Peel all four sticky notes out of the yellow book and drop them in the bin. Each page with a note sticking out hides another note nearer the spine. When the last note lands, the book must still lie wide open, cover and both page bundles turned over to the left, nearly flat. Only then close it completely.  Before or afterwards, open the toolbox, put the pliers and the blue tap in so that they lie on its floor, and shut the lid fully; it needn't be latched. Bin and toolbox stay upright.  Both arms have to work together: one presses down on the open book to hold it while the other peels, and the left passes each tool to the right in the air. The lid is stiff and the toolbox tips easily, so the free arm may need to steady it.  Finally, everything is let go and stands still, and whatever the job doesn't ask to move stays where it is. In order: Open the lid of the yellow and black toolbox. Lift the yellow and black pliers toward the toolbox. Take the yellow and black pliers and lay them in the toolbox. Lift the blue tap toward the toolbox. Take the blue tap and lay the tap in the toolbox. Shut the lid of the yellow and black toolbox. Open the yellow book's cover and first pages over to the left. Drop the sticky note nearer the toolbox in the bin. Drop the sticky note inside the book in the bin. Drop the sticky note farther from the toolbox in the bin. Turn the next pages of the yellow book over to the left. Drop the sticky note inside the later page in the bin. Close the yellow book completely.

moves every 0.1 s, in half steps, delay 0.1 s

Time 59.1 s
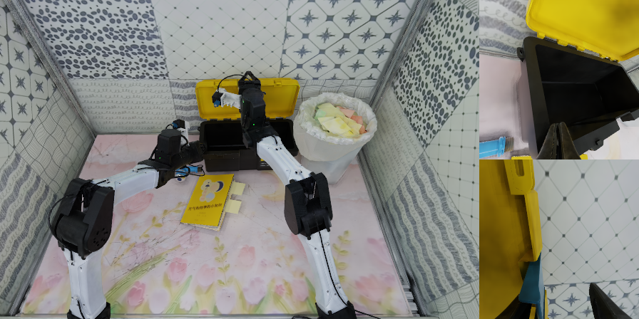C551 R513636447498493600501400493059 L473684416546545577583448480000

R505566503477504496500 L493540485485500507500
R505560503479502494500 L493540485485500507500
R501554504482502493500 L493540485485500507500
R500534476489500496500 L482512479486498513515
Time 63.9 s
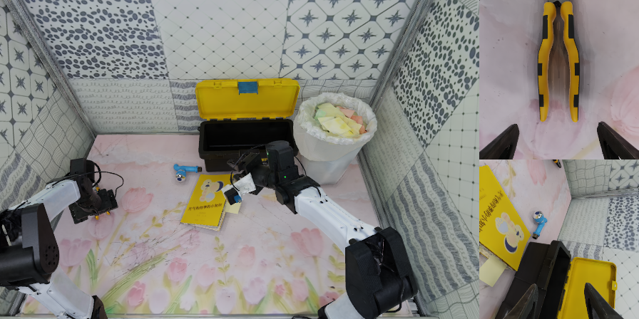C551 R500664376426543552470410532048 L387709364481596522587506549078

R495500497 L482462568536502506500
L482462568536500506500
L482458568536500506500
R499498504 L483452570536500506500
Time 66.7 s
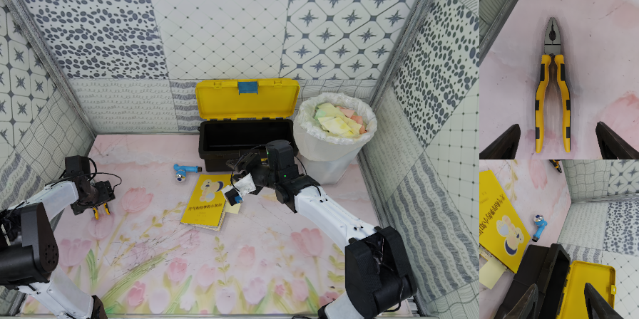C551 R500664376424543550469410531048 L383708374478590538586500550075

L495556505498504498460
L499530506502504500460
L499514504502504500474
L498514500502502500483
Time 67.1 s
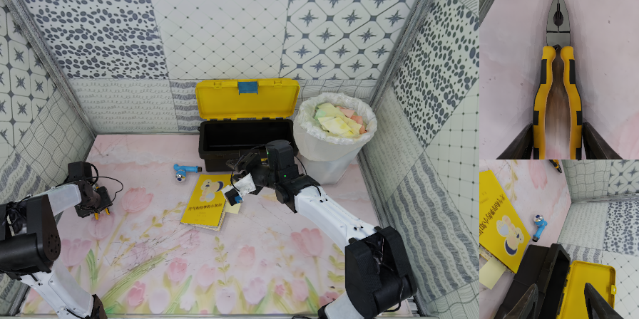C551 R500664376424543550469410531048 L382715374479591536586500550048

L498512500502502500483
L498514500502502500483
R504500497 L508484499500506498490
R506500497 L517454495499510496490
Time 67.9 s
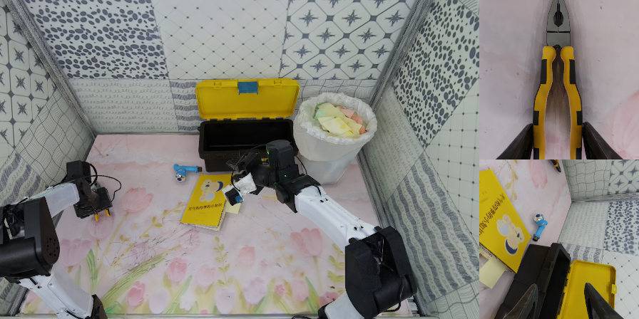C551 R500664376425543550470410531048 L385712371484593533589499545048

R505500493 L581404511510534490490
R503500493 L587414510508536488490
R503500493 L593424505508536488490
R500500492 L596426502508536486490
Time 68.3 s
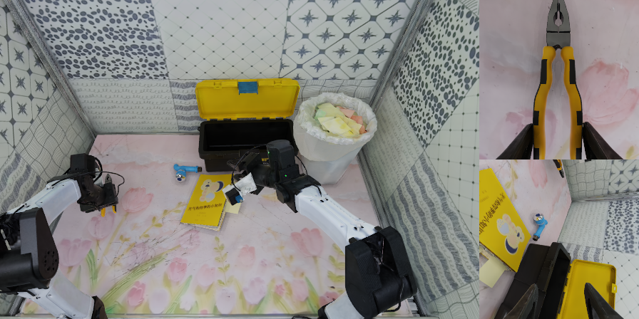C551 R501664376425543550470410531048 L396704371494594535595495531048

R501500494 L596424502508536486490
R501498494 L594420505510536486490
R499498496 L594418505512536486490
L596420502511536484490
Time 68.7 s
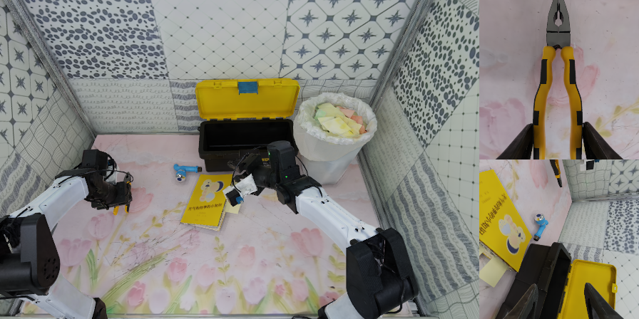C551 R501664375425543550470410531048 L410699370506594533598489514048

L598420500511536482490
L600420500509538482490
L601420497509538482490
L601420495509538482490
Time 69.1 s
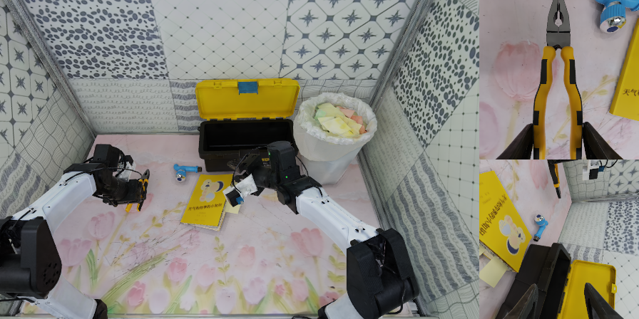C551 R501664375424543550470410531048 L423694369518594530598482497048

L601424493508538480490
L600428491507538480490
L602430491506538479490
L604434491504538479490
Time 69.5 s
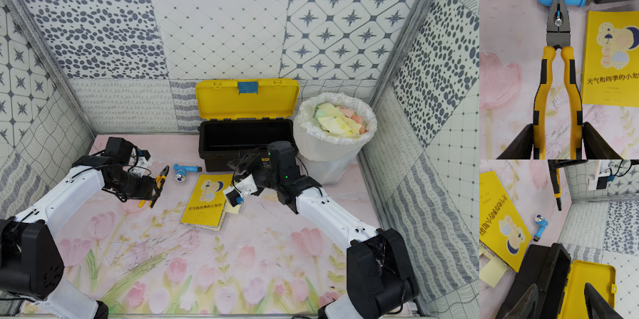C551 R501664375424543550469410531048 L437687369529592527595476479048

L606440488502538479490
L603442487500538480490
L605440484500540480490
L603438485500540478490
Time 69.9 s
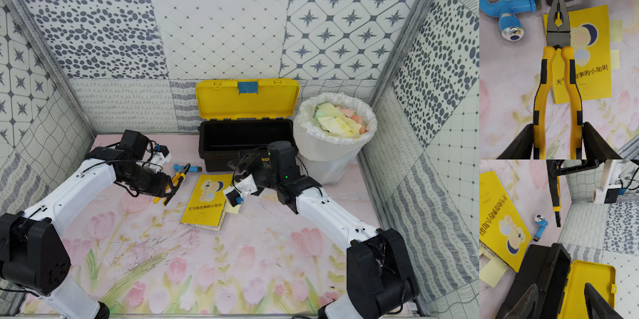C551 R501664375424543550469410531048 L451682368539590521588470463048

L599440484500538478490
L576448484500530480490
L566452482501526482490
L558454483499522484490
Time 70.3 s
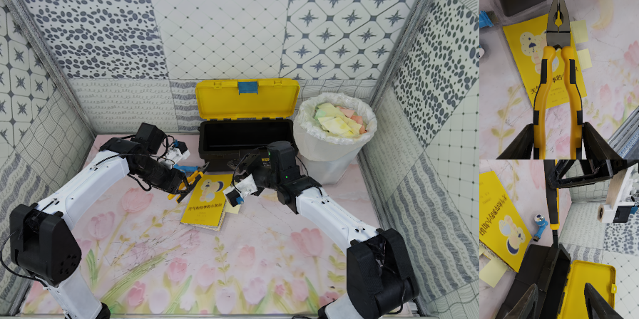C551 R501664375424543550469410531048 L463678367547587513579465450048

L558454485501522484490
L557454487501520484490
L550458485501518484490
L544458486501516486490
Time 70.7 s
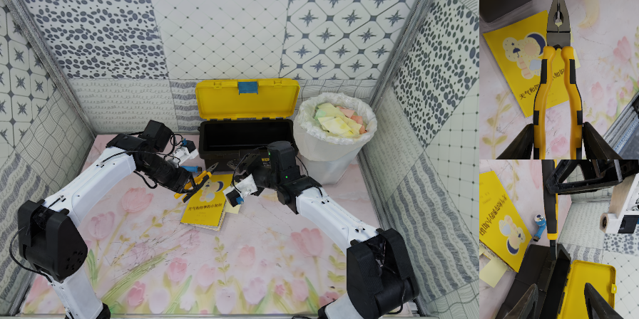C551 R501664375424543550469410531048 L468676367550586509575462445048

L542460486501516486490
L541460488501516486490
L541460488501514486490
L538460487501514486490
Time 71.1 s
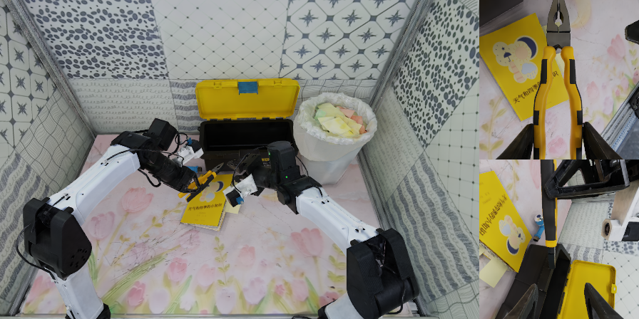C551 R501664375424543550469410531048 L472674367552585507572461442048

L534462486501512486490
L528462487502510487490
L524464489502508487490
L525466491502508487490
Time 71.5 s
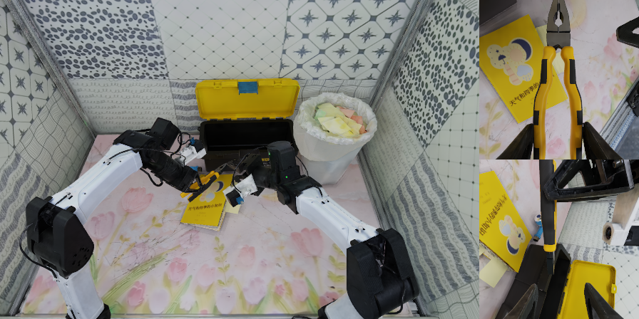C551 R501664375424543550469410531048 L473674366552585505570461440048

L525466491502508487490
L525466491502508487490
L521470490502506489490
L513480492500504492490
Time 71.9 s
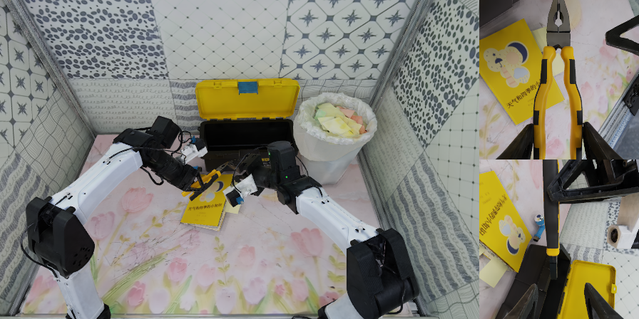C551 R501664375424543550469410531048 L475672366555584505568459439048

L505490495
L500492498
L498494500
L498494502
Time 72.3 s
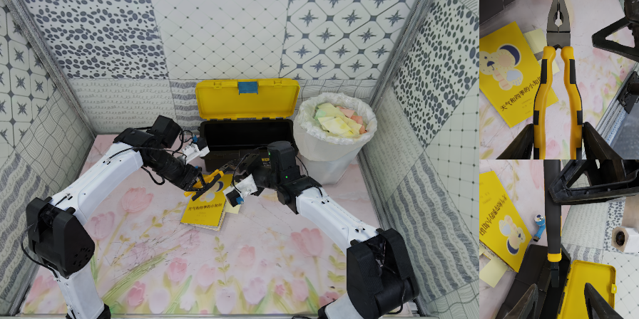C551 R501664375424543550469410531048 L477670365557582503566457438048

L498494502
L498494502
L498496500
L498496500
L498496500
L498496500
L498496500
L498496500
L498496500
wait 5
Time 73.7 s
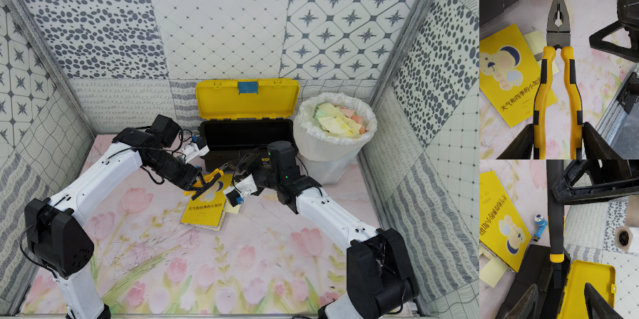C551 R501664375424543550469410531048 L477670365557582504565457438048

hold
R486510511
R475520519500502498500
R470526526
R471526528499506496500
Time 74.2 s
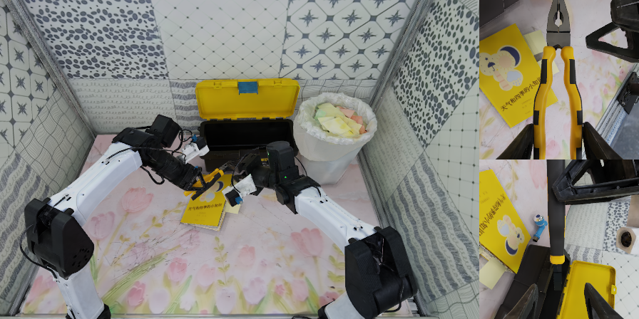C551 R499665376424543549469410531048 L477670365557582504565457438048

R477510527502508498500
R481496528504508501490
R481492528504506501490
R481494528502504502494
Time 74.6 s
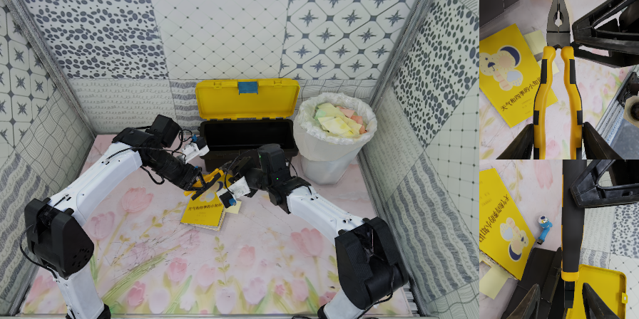C551 R496670377426545549468411532041 L477670365557582504565457438048

R481498528
R480500524
R482500522
R487496519502504502461
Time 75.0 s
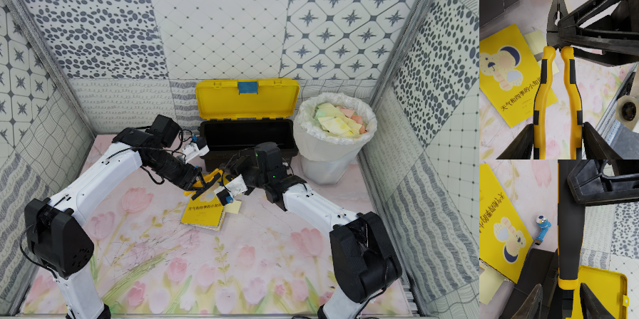C551 R494671379426545550468411532038 L477670365557582504566457438048

R491492516502504502461
R492494514500504500483
R496502511500504498490
R496502511500504498490
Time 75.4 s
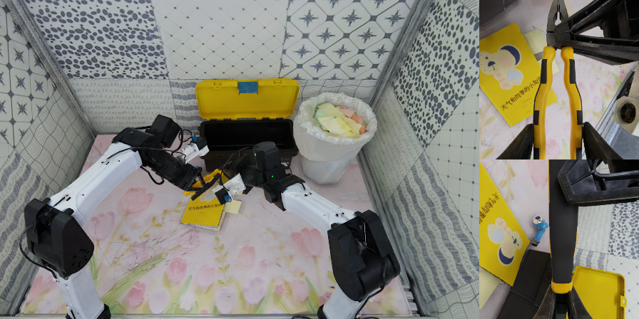C551 R493670380425543550469410531010 L476670365557582504566457438048

R496502509500504498490
R497502507
R499502506
R501502504 L504502497
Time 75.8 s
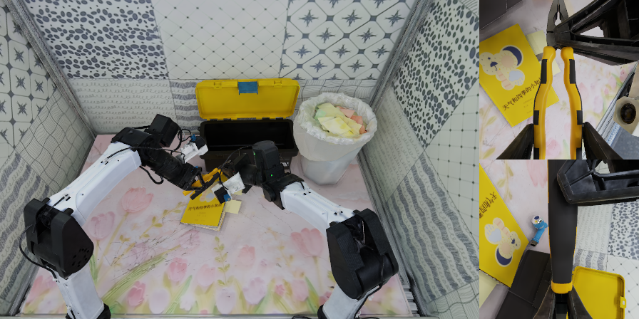C551 R492669381425543550469410530010 L476670365557582504566457438048

R501502504 L504502497
R503502504 L504502497
R503502504 L504502497
R503502504 L504502497
R502502502 L504502497
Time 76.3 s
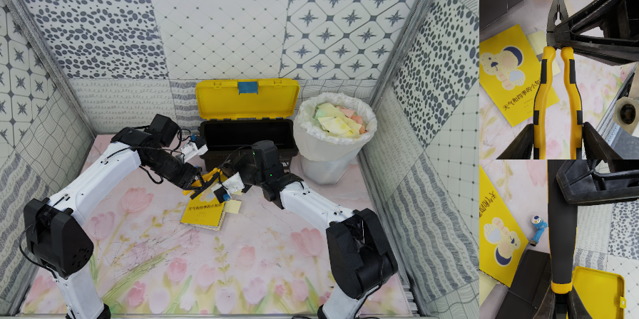C551 R492669381425543550469410530010 L476669366557582504566457438048

R502504502 L504502497
L504502497
R502504502 L504502497
L504502497
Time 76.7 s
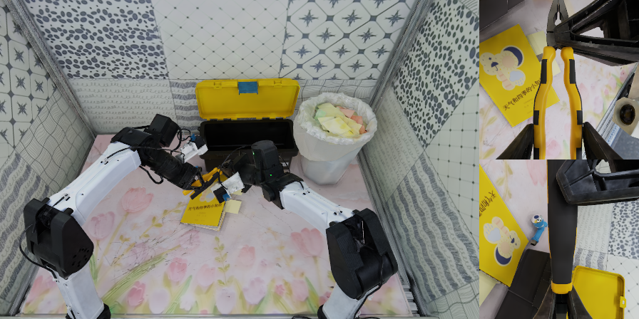C551 R492669381425543551469410531010 L476669366557582505566457439048

L504502497
L504502497500502500522
L504502497500502500522
L503502495498502500517
R497490496503494504490 L494502501
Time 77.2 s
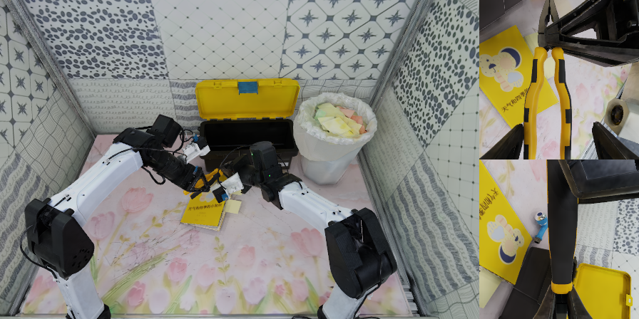C551 R493671382428546552468411534010 L477670365557582505566458437068

R497488496505492503490 L494502501
R497488496505492503490 L494500501
R495488497505494503490 L480480500
R495488495505494503490 L465460498
R516486521502506498490 L461450497
